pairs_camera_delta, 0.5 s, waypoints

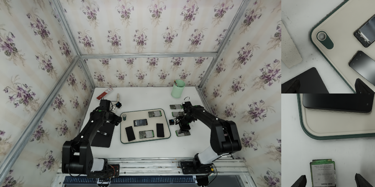R 290 267 881, -29 68 68, -8 -72 69, 68. L -182 187 869, 28 28 92, 83 41 -37, 78. Camera 899, -1 -67 -75

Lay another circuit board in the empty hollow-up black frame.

R: position x=+32 y=+4 z=-12 rotation rx=+1.4 ry=-4.0 rz=+0.7 grip=-1 | L: position x=+0 y=+0 z=+0 rotation rx=+0.1 ry=-0.1 rz=+0.0 grip=-1
